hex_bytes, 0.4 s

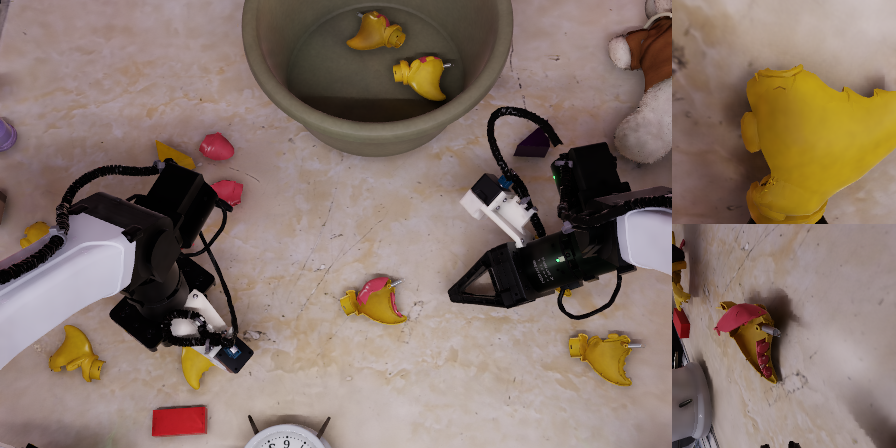R 114 802 250, -81 58 -12, 52 79 33, 10. L -221 822 223, -6 100 -6, -60 -9 -80, 21. Camera 850, -4 92 39, 100 4 0

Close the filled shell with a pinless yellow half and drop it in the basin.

800800800800800800E689FA6F95FC87C69B3AFD6D
